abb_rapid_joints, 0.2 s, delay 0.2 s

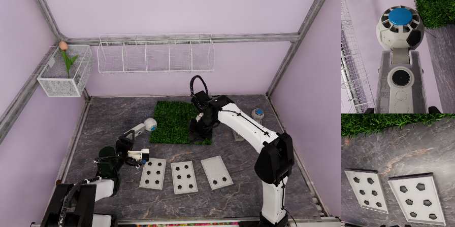R joints 32 116 108 -72 -20 49, 334 -32 150, -4 38 -92, -28 -89 -36, 18. L joints -4 78 14 57 15 105, 361 237 149, 94 -31 -12, -4 24 -97, 46. Camera -120 67 878, 64 -1 -77, -2 -100 -1
T_ROB_R: MoveAbsJ [32.1,115.5,108.1,-72.4,-19.5,48.7], vmax, fine, tool0;
T_ROB_R: g_MoveTo 17.7;
T_ROB_L: MoveAbsJ [-4.2,78.1,14.4,57.2,14.6,104.6], vmax, fine, tool0;
T_ROB_L: g_MoveTo 46.4;

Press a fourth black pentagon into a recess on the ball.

T_ROB_R: MoveAbsJ [32.2,122.2,122.2,-72.7,-26.4,65.4], vmax, fine, tool0;
T_ROB_R: g_MoveTo 11.2;
T_ROB_L: g_MoveTo 0.4;
